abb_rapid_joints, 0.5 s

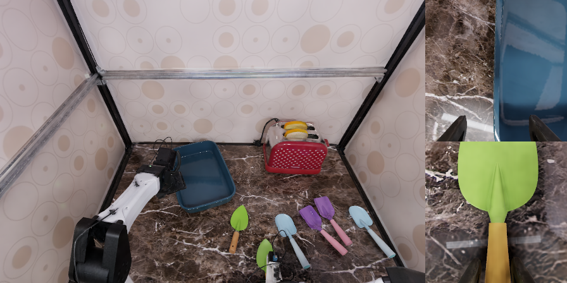R joints 89 86 39 -42 23 88, 89 -94 20, 38 -2 -93, -9 -100 -1, 29. L joints -8 97 76 -44 -3 -31, 398 252 124, 40 -1 -92, 35 -92 16, 60. Camera -50 65 847, 70 4 -72, 3 -100 -2
T_ROB_R: MoveAbsJ [88.5,85.6,39.2,-42.1,22.7,88.0], vmax, fine, tool0;
T_ROB_R: g_MoveTo 29.2;
T_ROB_L: MoveAbsJ [-8.1,97.1,75.5,-44.4,-3.3,-31.0], vmax, fine, tool0;
T_ROB_L: g_MoveTo 59.6;

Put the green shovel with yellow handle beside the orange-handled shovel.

T_ROB_R: MoveAbsJ [88.6,83.8,41.5,-46.3,22.8,88.0], vmax, fine, tool0;
T_ROB_R: g_MoveTo 0.0;
